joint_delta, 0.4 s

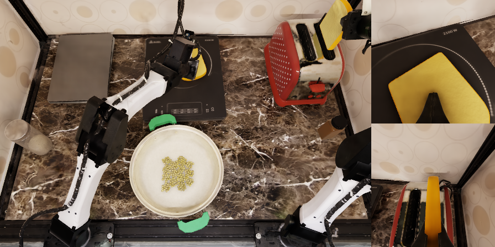R joints -19 115 123 -47 -19 -14, 537 -447 306, 80 5 -59, 6 -100 -1, 11. L joints -34 142 116 -16 -9 -8, 573 -14 74, 70 -25 -66, -34 -94 0, 0. Camera -6 -8 847, 40 0 -92, 0 -100 -1

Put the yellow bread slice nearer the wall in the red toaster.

R503455348617515503499 L525441476455524519500
